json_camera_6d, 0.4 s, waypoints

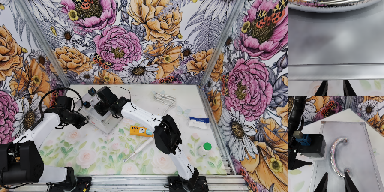R -266 58 817, -67 7 74, 54 -65 54, 28. L -361 154 860, 25 29 92, 82 45 -36, 25. Camera 868, 1 -65 -76
{"right": {"position": [-0.266, 0.058, 0.817], "rotation": [-0.516, -0.759, -0.396, 0.536, -0.647, 0.542], "gripper": 0.028}, "left": {"position": [-0.361, 0.154, 0.860], "rotation": [0.519, -0.845, 0.131, 0.819, 0.447, -0.361], "gripper": 0.025}}

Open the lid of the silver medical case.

{"right": {"position": [-0.302, 0.065, 0.848], "rotation": [-0.522, -0.712, -0.470, 0.555, -0.702, 0.446], "gripper": 0.028}, "left": {"position": [-0.372, 0.152, 0.837], "rotation": [0.338, -0.934, 0.117, 0.865, 0.259, -0.429], "gripper": 0.026}}
